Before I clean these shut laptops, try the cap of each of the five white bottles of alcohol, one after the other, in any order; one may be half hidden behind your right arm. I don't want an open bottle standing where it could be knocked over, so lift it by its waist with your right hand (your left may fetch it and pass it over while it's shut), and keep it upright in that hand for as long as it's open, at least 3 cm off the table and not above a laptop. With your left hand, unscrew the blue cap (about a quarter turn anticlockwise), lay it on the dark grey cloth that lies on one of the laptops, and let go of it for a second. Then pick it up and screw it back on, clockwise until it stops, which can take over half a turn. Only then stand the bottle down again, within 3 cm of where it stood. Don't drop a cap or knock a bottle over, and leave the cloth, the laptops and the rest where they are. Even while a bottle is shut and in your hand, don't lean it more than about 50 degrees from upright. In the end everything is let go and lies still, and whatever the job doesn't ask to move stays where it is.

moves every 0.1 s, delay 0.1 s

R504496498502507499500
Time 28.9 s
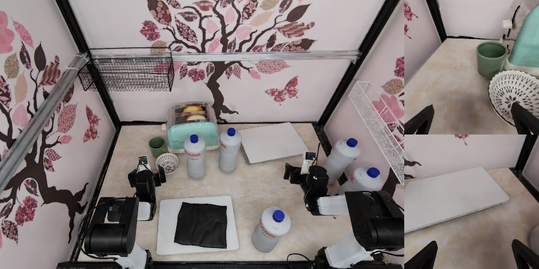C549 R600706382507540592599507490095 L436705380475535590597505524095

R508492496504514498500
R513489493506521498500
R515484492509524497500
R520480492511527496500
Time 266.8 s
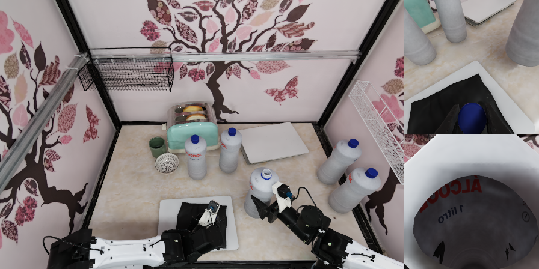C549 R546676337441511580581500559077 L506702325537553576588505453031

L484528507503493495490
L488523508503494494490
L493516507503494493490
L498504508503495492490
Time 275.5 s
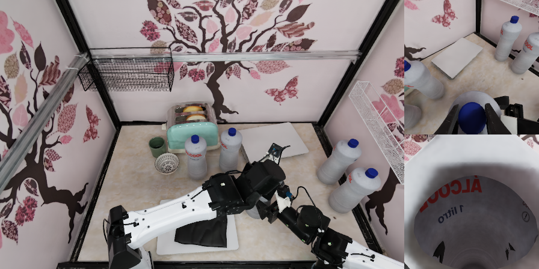C549 R546677337442513580581500559077 L548646339551550570579504439031

R500496500 L501501496
R500496499 L500501496
R499496499 L500501496
R499497499 L500502496
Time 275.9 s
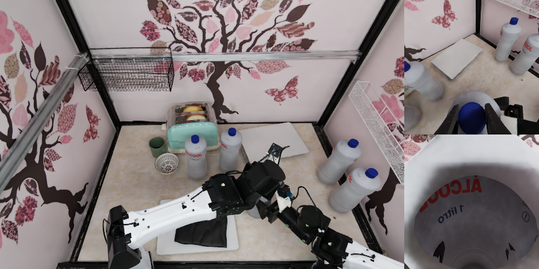C549 R546677338442512581581500558077 L549646339552549570579503439031

R499498500 L499502496
R499498500 L499502496
R499498500 L499502497
R499498500 L500503497
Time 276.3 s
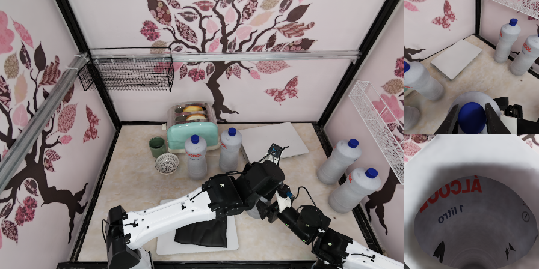C549 R546677337442512580581500559077 L549646339552549570579503439031

R500498500 L500502497
R500498500 L500502497
R500498500 L500502498
R500498500 L500502498
R500498500 L500502498
R500498500 L500502499
R500498500 L500502499
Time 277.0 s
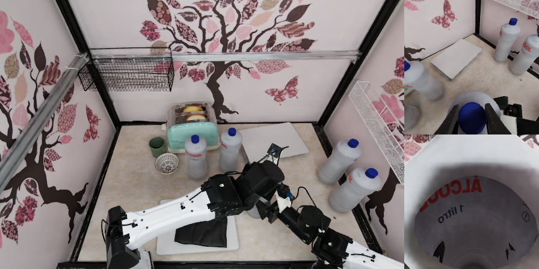C549 R546677337441512580581500559077 L548646339552549570579502439031

R500498501 L501502499
R500498501 L501502499
R500498500
R500498500
R500498501
R500498500
R500498500500496501490 L501502499499508500490
R500498500500491501490 L502503499499516500490
R499498499501486501490 L503504498499523500490
R499498499501484501490 L506504496500527500490
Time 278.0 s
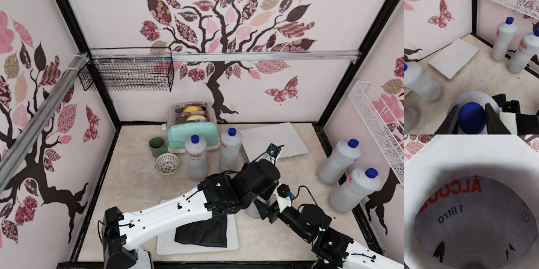C549 R546676337436512575576500565077 L548646339559550564573500432031

R498499497500483501490 L505504495501528501490
R497499496500482501490 L504504494501529502490
R496499495499481502490 L503504494501530502490
R496498496499481502490 L502502494501530502490
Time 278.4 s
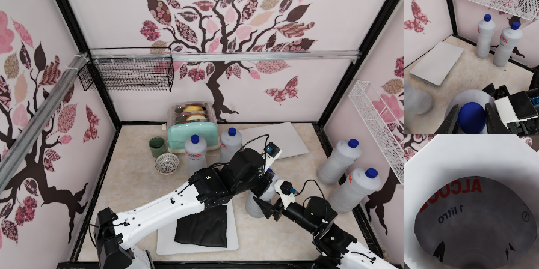C549 R546677337424513564565500576077 L549648339573551546554499416031

R496496496500481502490 L502498494502530501490
R496494496500482502490 L502496494502530500490
R497493497499482502490 L503494496502529500490
R498493498500482502490 L502493496502529499490
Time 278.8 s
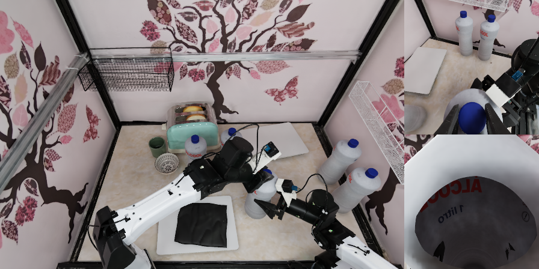C549 R546677337414512550550502586077 L549648338582551524529498404031

R498494497500482501490 L502494496502529499490
R498497496499481501490 L501496494502530500490
R498498495499481500490 L500497493501530500490
R497499493498480500490 L499499492501530500490
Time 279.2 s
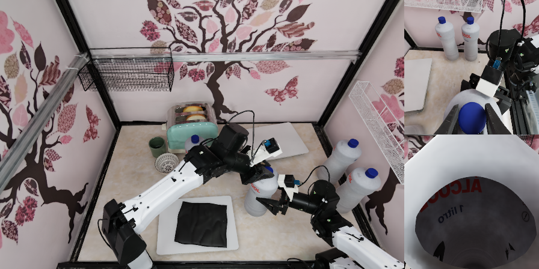C549 R546675338408510537537501593077 L550646339586550503504500400031

R497502491498479500490 L498501491500531500490
R497504489497478500490 L498503490499531500490
R497506488496482500490 L497505490498524500490
R497507484496485499490 L496506489497516500490
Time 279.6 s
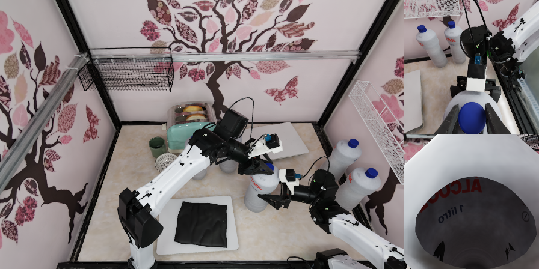C549 R547674341404509528528499596077 L551645341585550484480503402031

R496507481495487500490 L495505487497510500490
R496506480494487500490 L496504487496509500490
R496506480493487501490 L497504487496508500490
R496505480493487501490 L497504488495508500490
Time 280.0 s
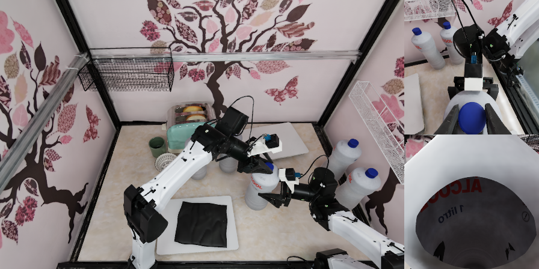C549 R547674341404510527527496596077 L550645340584551482477504403031

R496505481492488501490 L497503489495507500490
R496504483492489501490 L498502491495505500490
R497503485493490502490 L499501492496504499490
R498501488495492502490 L500500494498503499490
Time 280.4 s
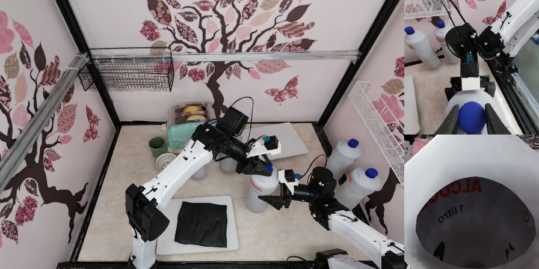C549 R546675339403511521521499598077 L549646338583550477473501404031

R499501491496494502490 L501499496
R499501495497497501490
R500501498497499500490 L502500502
L502500504
